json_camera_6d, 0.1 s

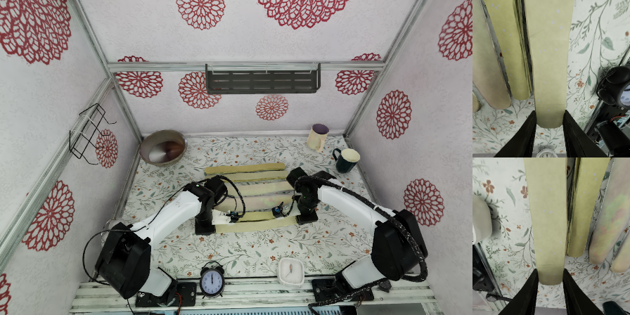R 243 233 847, -1 65 76, -12 -76 64, 35. L -108 265 820, 0 65 76, 11 76 -64, 35. Camera 892, 0 -63 -77
{"right": {"position": [0.243, 0.233, 0.847], "rotation": [-0.993, 0.088, -0.082, -0.120, -0.759, 0.640], "gripper": 0.035}, "left": {"position": [-0.108, 0.265, 0.820], "rotation": [0.994, -0.081, 0.072, 0.108, 0.757, -0.644], "gripper": 0.035}}

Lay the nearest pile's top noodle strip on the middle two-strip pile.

{"right": {"position": [0.243, 0.228, 0.852], "rotation": [-0.993, 0.091, -0.079, -0.120, -0.769, 0.628], "gripper": 0.025}, "left": {"position": [-0.110, 0.261, 0.825], "rotation": [0.994, -0.079, 0.076, 0.109, 0.767, -0.633], "gripper": 0.024}}
